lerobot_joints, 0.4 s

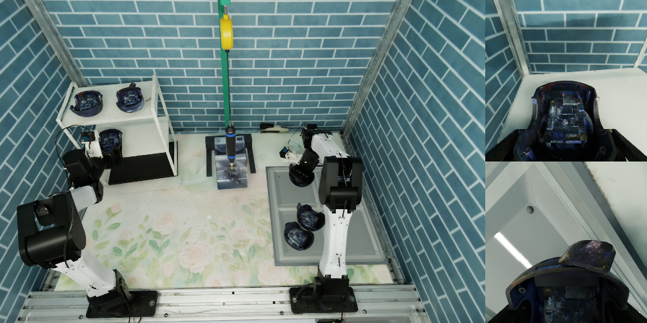R joints -2 131 107 -63 -4 -54, 453 -308 38, 4 7 -100, 79 -61 -1, 76. L joints 20 97 50 36 18 4, 480 426 204, 98 4 -19, 4 -100 0, 89. Camera -148 -47 896, 62 -2 -78, -2 -100 1
{"right_j1.pos": -1.8, "right_j2.pos": 131.0, "right_j3.pos": 106.6, "right_j4.pos": -62.6, "right_j5.pos": -4.0, "right_j6.pos": -54.4, "right_grip.pos": 82, "left_j1.pos": 20.4, "left_j2.pos": 97.4, "left_j3.pos": 49.7, "left_j4.pos": 36.3, "left_j5.pos": 17.9, "left_j6.pos": 3.5, "left_grip.pos": 97}

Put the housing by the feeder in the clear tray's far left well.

{"right_j1.pos": -1.8, "right_j2.pos": 130.4, "right_j3.pos": 105.0, "right_j4.pos": -61.8, "right_j5.pos": -4.0, "right_j6.pos": -54.7, "right_grip.pos": 70, "left_j1.pos": 20.4, "left_j2.pos": 97.6, "left_j3.pos": 50.3, "left_j4.pos": 36.2, "left_j5.pos": 18.0, "left_j6.pos": 3.4, "left_grip.pos": 89}
